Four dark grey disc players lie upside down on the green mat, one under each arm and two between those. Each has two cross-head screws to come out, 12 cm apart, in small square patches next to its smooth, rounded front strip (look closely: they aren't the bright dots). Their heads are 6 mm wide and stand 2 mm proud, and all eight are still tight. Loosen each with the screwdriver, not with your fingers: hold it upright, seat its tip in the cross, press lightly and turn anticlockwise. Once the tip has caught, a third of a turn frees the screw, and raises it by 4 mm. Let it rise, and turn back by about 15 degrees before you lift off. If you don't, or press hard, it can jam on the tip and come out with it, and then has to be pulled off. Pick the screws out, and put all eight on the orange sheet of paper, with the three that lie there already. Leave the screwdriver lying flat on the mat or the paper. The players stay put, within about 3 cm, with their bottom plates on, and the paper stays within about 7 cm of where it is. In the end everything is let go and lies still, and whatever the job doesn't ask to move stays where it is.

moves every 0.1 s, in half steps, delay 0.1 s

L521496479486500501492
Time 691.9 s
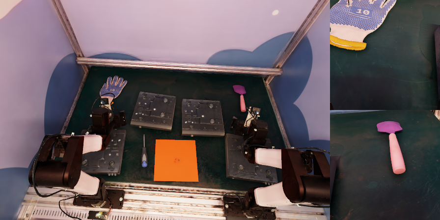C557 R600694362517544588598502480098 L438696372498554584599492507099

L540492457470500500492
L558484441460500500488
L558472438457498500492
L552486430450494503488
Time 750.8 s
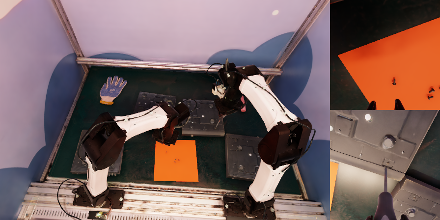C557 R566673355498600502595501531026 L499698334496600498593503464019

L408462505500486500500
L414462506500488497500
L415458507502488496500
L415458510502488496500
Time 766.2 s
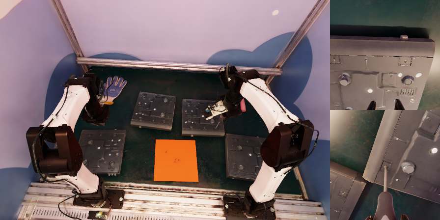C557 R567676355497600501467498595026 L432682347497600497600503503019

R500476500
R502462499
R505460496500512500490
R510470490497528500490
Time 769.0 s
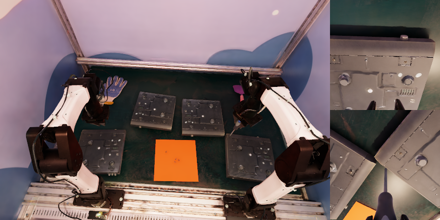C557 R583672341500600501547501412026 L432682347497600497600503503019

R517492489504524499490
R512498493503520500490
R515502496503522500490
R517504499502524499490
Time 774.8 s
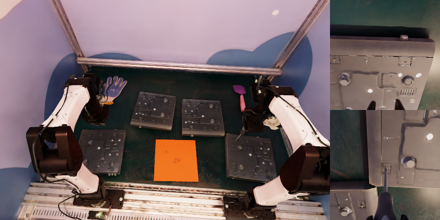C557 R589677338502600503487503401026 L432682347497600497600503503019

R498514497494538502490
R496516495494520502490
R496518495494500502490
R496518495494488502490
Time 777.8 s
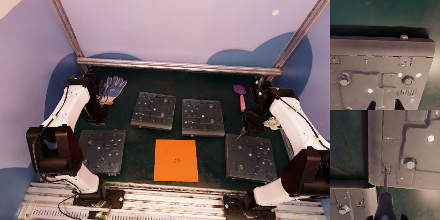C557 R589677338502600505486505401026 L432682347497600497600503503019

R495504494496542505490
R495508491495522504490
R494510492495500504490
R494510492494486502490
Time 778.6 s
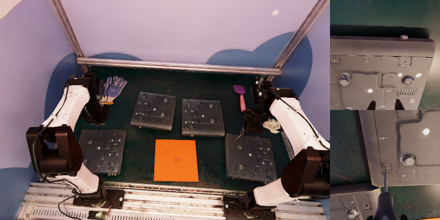C557 R589677338502600505481505402026 L432682347497600497600503503019

R495512494494464502490
R495512494494464502490
R495510494494460502490
R495510494494458502490
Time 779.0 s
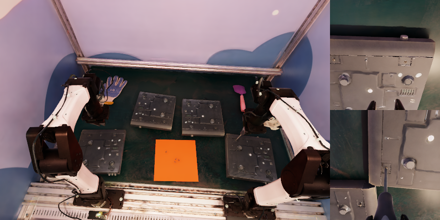C557 R589677338502600505497505400026 L432682347497600497600503503019

R495510494494468502490
R495510494494478502490
R495508494494488502490
R495508494494492502490
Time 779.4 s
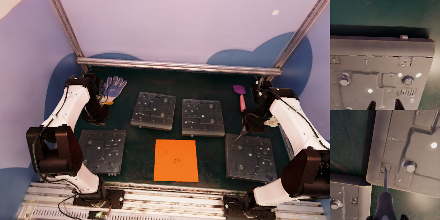C557 R589677338502600505509505401026 L432682347497600497600503503019

R500500500500500500490
hold
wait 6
R496500495500516503490
R494502489499532506490
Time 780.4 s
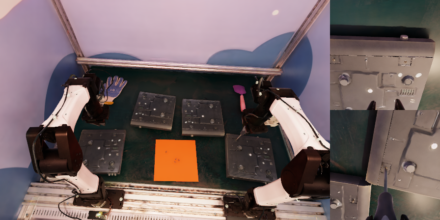C557 R589677338502600505509505401026 L432682347497600497600503503019

R494502489499546506490
R493502490499554506490
R494502492498558507490
R494500492498560507490
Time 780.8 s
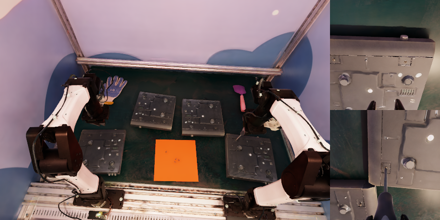C557 R589677337502600506485506401026 L432682347497600497600503503019

R495504491496540505490
R495506491495520504490
R495508491497498502490
R495508491496484501490
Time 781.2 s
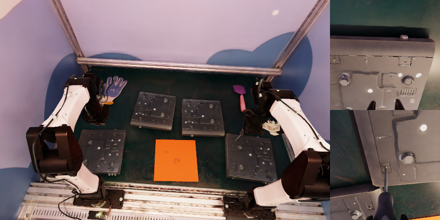C557 R589677337501600506471506404026 L432682347497600497600503503019

R497508492496476501490
R497510492496470501490
R497510492496466501490
R497510492496464501490
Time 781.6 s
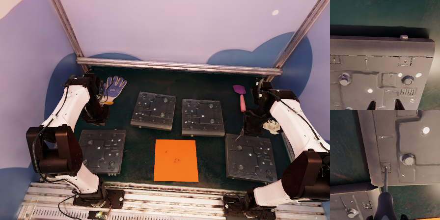C557 R589677337501600506481506402026 L432682347497600497600503503019

R497510492496464501490
R497510492496462501490
R497510492494460499490
R497508492494456499490
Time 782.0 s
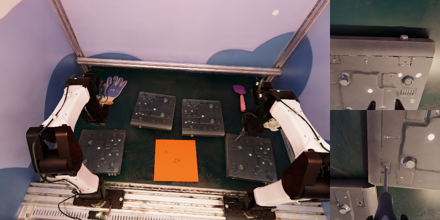C557 R589677337501600507494507400026 L432682347497600497600503503019

R497508492496466501490
R497508492496476501490
R497508492496486501490
R497508492494490502490
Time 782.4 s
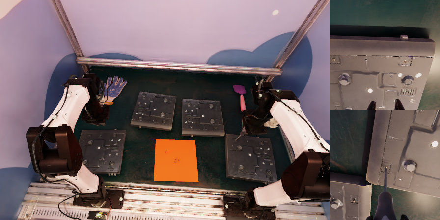C557 R589677337501600507508507401026 L432682347497600497600503503019

R500500500500500500490
hold
hold
hold
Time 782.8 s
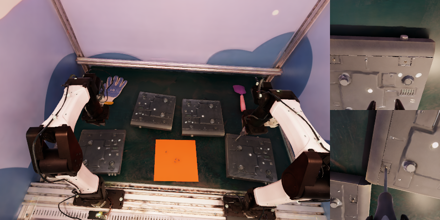C557 R589677337501600507509507401026 L432682347497600497600503503019

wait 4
R500500500500484500490
R500498500500468497490
R498498501501428494490
R500496503500394493490
R498496501501368492490
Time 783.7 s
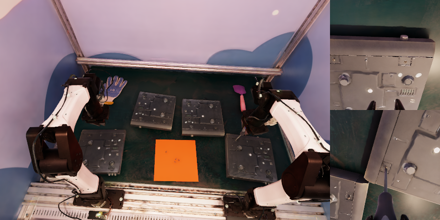C557 R589677337501600507531507405026 L432682347497600497600503503019

R498496501500356490490
R498496504501374492490
R498494504502396493490
R498492504502414493490
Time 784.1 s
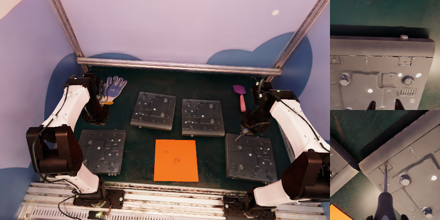C557 R589677337500600508575505434026 L432682347497600497600503503019

R498492504502424493490
R498490504502428493490
R500488503502432493490
R501490504502432493490
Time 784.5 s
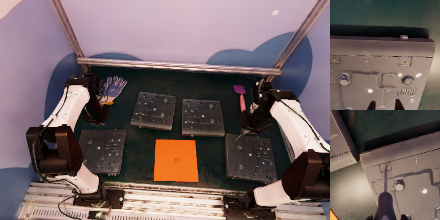C557 R589677337499600508593504464026 L432682347497600497600503503019

R501490504502432493490
R501488504502432493490
R501486504502432493490
R500486503501404492490
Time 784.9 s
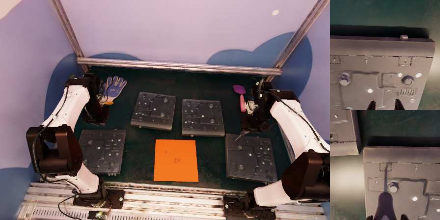C557 R589677337498600508600502492026 L432682347497600497600503503019

R498486504501374489490
R500488503503396490490
R500488503502430493490
R501488504502462496490
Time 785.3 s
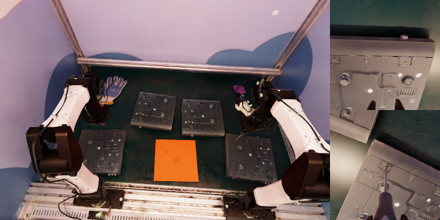C557 R589676337497600508592499540026 L432682347497600497600503503019

R499492506502478496490
R500500500500500500490
R500500500500500500490
hold
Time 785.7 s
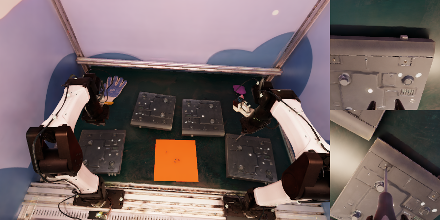C557 R589676337497600508589499545026 L432682347497600497600503503019

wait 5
R499510496496500501490
R500520493492500499490
R500520493491506502490
R500518493491512502490
R500518493491516502490
R500518493491520502490
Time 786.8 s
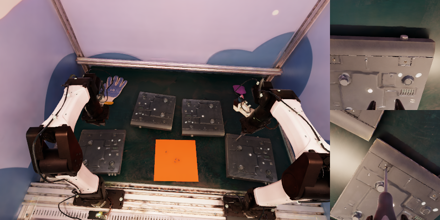C557 R589676337497600508590499543026 L432682347497600497600503503019

R500518493491522502490
R500518493491524502490
R498518491491524502490
R498518491491524502490
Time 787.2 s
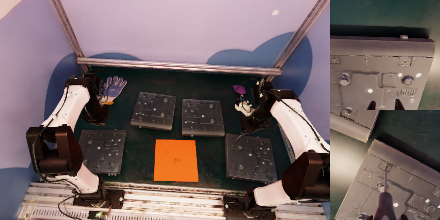C557 R589676337498600508594500533026 L432682347497600497600503503019

R500518493491524502490
R500518493491524502490
R500518493491510502490
R500518493493498500490
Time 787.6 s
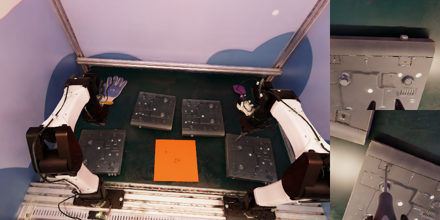C557 R589676337498600508597500524026 L432682347497600497600503503019

R499506496496494501490
R498492501500494500490
R500476500
R501458502
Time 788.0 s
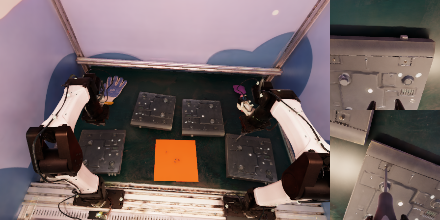C557 R589676337498600508597500525026 L432682347497600497600503503019

R506456501498514501490
R510462500498530501490
R533478500496544501490
R556486500494552502490
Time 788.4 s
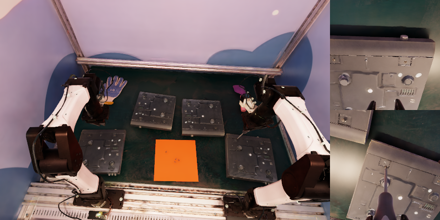C557 R591672337498600507599501516026 L432682347497600497600503503019

R578488506497552502490
R586490507498546501490
R583490507500538500490
R552488508502524499490
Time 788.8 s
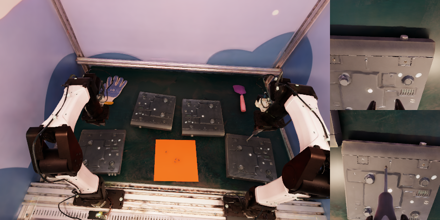C557 R604672336499600504599502489026 L432682347497600497600503503019

R543490507502520499490
R540490507503520500490
R545490509503522500490
R543492507503522500490
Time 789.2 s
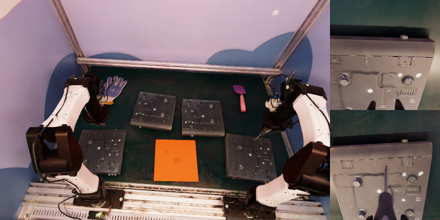C557 R611672336499600503598501478026 L432682347497600497600503503019

R533490510503516500490
R523490510503512500490
R520492510503514500490
R518494507502518499490
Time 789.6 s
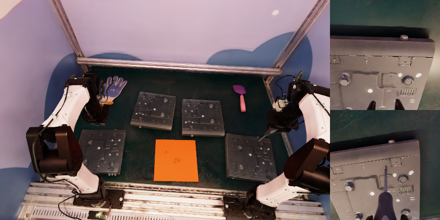C557 R615673336499600503596501472026 L432682347497600497600503503019

R518496504502520499490
R520498503502522499490
R521500504502524499490
R516500505502518499490
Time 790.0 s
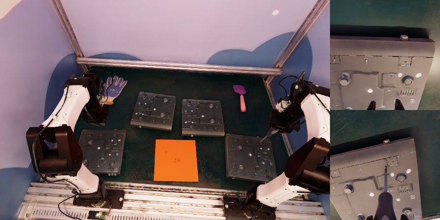C557 R617673335500600503592501462026 L432682347497600497600503503019

R512500506502512499490
R509500508502506499490
R509498508
R509498508
